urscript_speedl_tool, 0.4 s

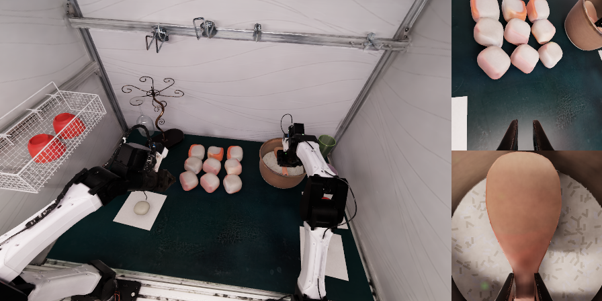R 292 710 603, 0 93 37, 100 1 -3, 19. L -169 583 413, 47 71 53, 88 -36 -30, 17. Camera 804, 3 72 69, 100 -4 0

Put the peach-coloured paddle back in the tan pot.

speedl(in_tool([-0.012, -0.001, 0.027, 0.00, -0.01, 0.00]), a=5) # right
rq_move(222) # right
speedl(in_tool([0.000, 0.000, 0.000, 0.00, 0.00, 0.00]), a=5) # left
rq_move(212) # left
